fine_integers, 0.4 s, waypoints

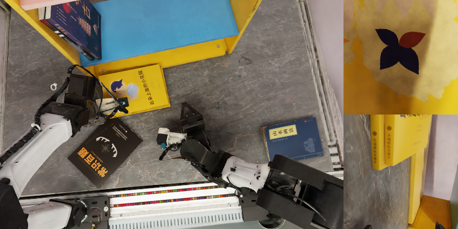R 279 -63 54, 91 19 -37, 37 6 93, 58. L 329 233 26, 32 5 -95, -94 -10 -32, 0. Camera 142 -7 756, 18 -1 -98, -9 -100 0
27896,-6328,5400,13635,16605,11329,5841,32912,23274,2598,-21405,19131,-3037,0

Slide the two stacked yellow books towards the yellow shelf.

27892,-6334,5395,13647,16613,11305,5838,32994,22551,1863,-21418,19130,-3018,0
